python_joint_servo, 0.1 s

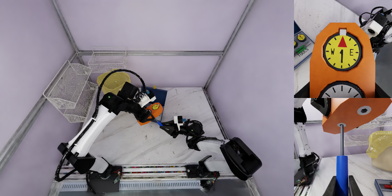R joints 26 76 15 75 -53 14, 203 -44 239, 15 98 14, 99 -15 -4, 16. L joints -36 84 102 -72 31 12, 223 37 337, 10 -71 -70, -87 -41 29, 68. Camera -128 64 901, 64 -2 -77, -2 -100 2
right.servo_j([0.460, 1.326, 0.267, 1.301, -0.922, 0.241])
right.gripper.move(0.016)
left.servo_j([-0.626, 1.465, 1.772, -1.260, 0.533, 0.202])
left.gripper.move(0.068)

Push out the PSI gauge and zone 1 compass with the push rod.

right.servo_j([0.462, 1.329, 0.262, 1.298, -0.912, 0.238])
right.gripper.move(0.000)
left.servo_j([-0.632, 1.464, 1.755, -1.176, 0.603, 0.205])
left.gripper.move(0.027)
